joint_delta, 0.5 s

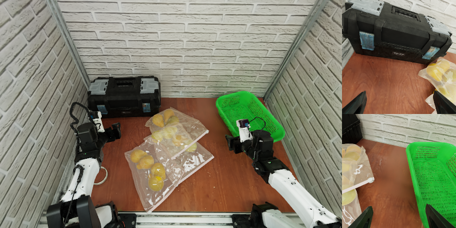R joints 9 57 33 -3 -5 -7, 335 -239 180, 86 21 -47, 27 -96 6, 75. L joints 16 67 37 3 18 -9, 369 353 188, 90 -7 -43, 6 -96 27, 91. Camera -120 64 895, 63 0 -78, 0 -100 1

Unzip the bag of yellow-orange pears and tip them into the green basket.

R587458530370456407489 L539439566344651376487
